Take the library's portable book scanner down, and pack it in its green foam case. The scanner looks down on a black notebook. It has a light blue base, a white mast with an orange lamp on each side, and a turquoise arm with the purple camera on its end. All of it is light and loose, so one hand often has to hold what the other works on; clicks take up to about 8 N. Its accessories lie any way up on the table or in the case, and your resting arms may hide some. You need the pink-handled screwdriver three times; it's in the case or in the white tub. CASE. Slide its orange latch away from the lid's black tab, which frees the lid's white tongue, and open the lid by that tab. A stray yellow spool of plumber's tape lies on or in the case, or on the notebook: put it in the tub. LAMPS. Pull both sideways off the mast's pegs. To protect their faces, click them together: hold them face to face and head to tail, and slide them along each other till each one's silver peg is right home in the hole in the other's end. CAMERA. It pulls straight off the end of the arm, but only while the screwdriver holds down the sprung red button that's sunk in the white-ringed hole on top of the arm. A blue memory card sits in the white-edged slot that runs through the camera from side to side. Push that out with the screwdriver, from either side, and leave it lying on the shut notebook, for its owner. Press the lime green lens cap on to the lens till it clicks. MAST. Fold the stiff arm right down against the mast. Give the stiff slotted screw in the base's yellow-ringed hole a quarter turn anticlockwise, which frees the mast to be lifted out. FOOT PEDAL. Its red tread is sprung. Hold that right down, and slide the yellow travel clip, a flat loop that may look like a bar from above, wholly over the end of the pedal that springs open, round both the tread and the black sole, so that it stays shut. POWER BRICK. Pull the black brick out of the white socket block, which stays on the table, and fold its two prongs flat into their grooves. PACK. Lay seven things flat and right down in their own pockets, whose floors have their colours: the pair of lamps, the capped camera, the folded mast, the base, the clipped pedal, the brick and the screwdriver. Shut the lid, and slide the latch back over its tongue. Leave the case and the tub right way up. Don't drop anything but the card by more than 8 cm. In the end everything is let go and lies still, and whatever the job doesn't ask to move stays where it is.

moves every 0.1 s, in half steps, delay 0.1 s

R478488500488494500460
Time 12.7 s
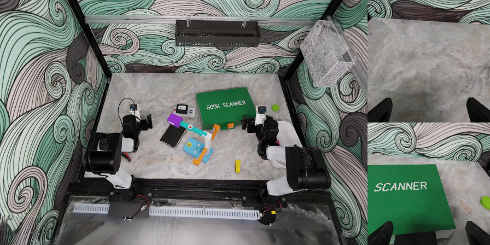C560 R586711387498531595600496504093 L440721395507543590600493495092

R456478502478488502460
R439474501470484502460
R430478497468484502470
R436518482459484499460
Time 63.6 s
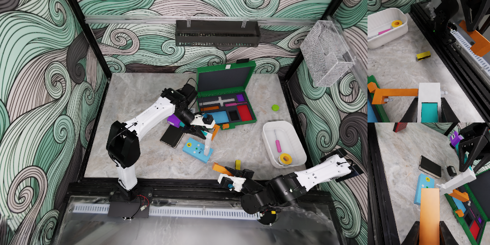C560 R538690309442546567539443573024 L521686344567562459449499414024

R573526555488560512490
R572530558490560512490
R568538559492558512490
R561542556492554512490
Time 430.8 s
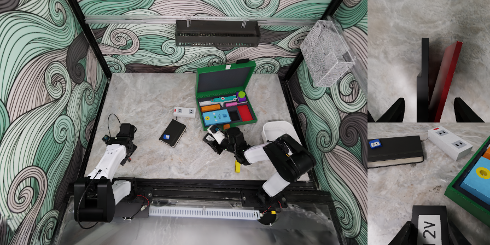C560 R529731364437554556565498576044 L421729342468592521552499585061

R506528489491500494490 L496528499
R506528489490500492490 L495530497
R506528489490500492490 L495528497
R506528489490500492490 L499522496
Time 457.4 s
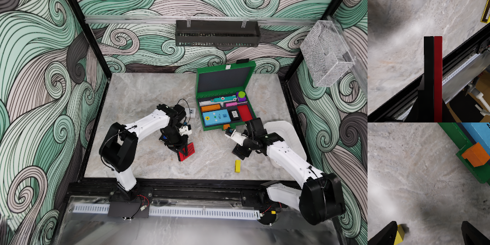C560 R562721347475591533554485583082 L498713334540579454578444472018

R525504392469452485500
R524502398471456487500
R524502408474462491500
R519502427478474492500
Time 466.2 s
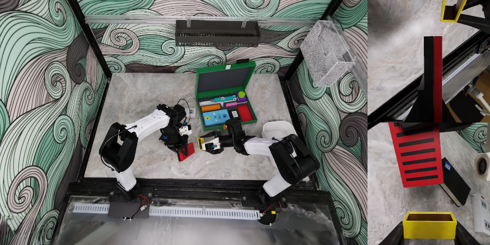C560 R519723353414549515484446582059 L498713334540579454578444472018

R466498492524484518490
R470496491519486515490
R478494492515488514490
R479484484512492510490
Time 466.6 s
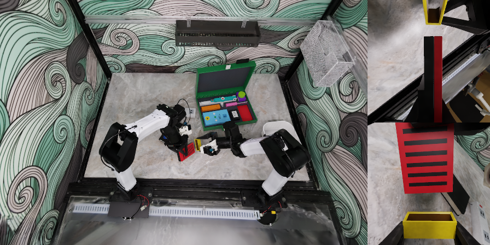C560 R515725353411543515483439577059 L498713334540579454578444472018

R475478476508492509490
R480480477505494507490
R488478490507498507490
R498480500507500507490
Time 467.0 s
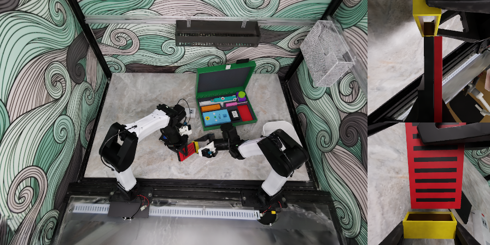C560 R512725349410542511481438576059 L498713334540579454578444472018

R498482502507502507490
R498484502507500507490
R498484502507500505490
R498486502507500505490
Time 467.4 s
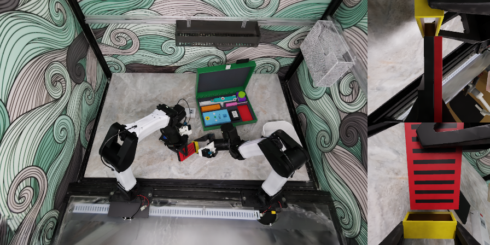C560 R512724349410541512481437575059 L498713334540579454578444472018

R498488502505500503490
R500496500
hold
hold
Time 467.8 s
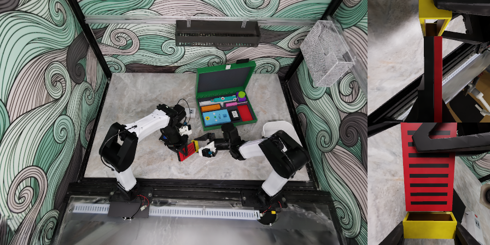C560 R511723350409539513483434573059 L498713334540579454578444472018

hold
R500502498498502498490
R497502494497502496490
R495498493
R492496489499500496490
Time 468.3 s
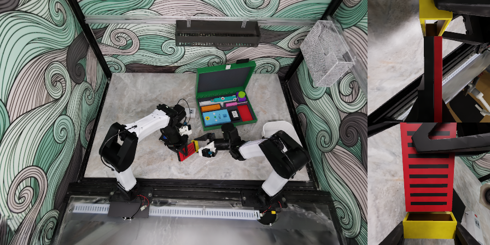C560 R511722350409539514483434573059 L498713334540579454578444472018

R495500493
R499506496
R502510498497502494490
R502508498
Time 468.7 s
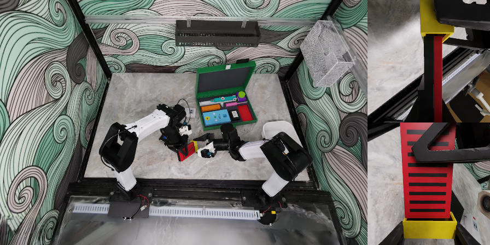C560 R510721349409539514482434573059 L498713334540579454578444472018

R502508498
R502506498
R500506498
hold
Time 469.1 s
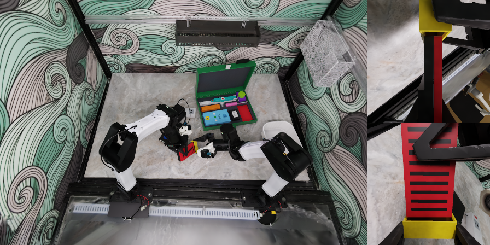C560 R510722348410541514482435573059 L498713334540579454578444472018

hold
hold
hold
hold
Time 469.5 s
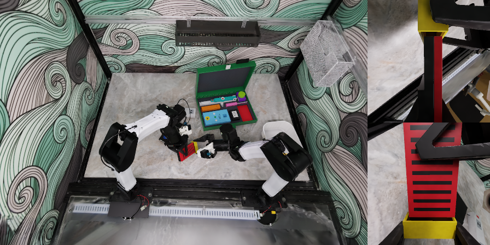C560 R510722348410542514482435574059 L498713334540579454578444472018

hold
R498498502
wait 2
R501496506
R501496508
R499494504
R498496500
R497496496
R495494495
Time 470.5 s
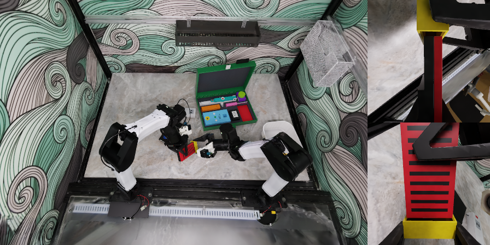C560 R510722349410541514482435574059 L498713334540579454578444472018

R493492493
R495492493
R492490491
R492488489498500502490
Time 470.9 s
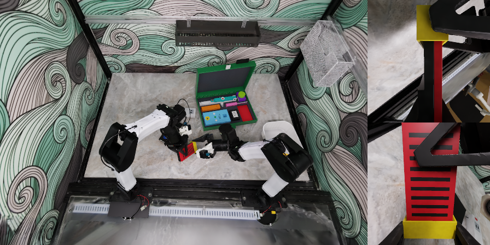C560 R509721347410541514481434573059 L498713334540579454578444472018

R495494493
R500496498
hold
hold
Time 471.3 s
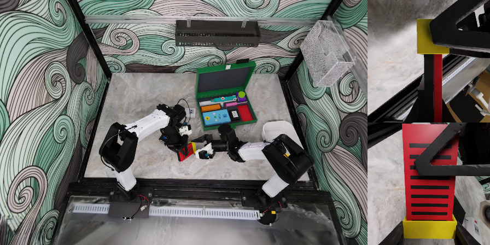C560 R508720346410541513481434573059 L498713334540579454578444472018

R497496496
R495494493496504501490
R492490489
R492488489
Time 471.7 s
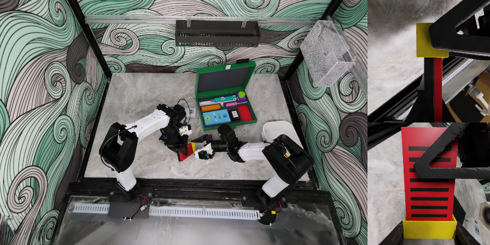C560 R507719346410541513481435573059 L498714334540579454578444472018

R492488489
R492488489500502500490
R495490493
R497494496
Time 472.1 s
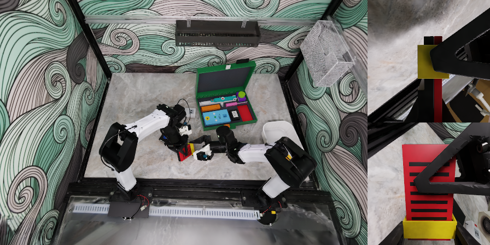C560 R505718344410541513481435574059 L498714334540579454578444472018

hold
hold
hold
L500500500500500500528
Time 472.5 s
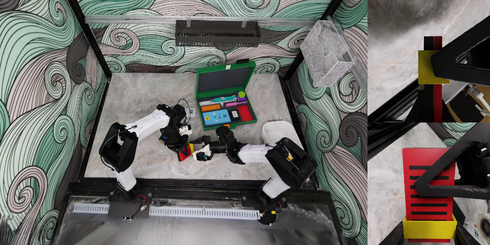C560 R505717343410541513481435574059 L498714334540579454578444472018

L500500500500500500528
L500498500500500500523
hold
hold
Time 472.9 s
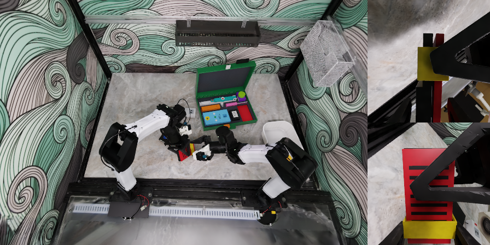C560 R505718344410542514482435574059 L498714334540579454578444472044

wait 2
L486476515
L475452529
L475452527
L456456527504500499500
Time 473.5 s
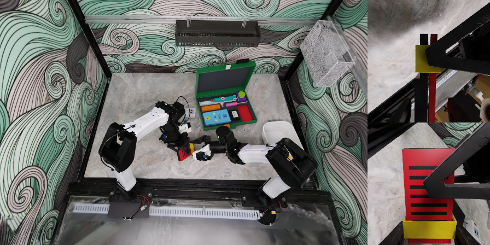C560 R505717344410541514482435574059 L497709337542579456577443471045

L438464518506502499500
L445472512506502501500
L436474516517504495500
L426480516526506489500
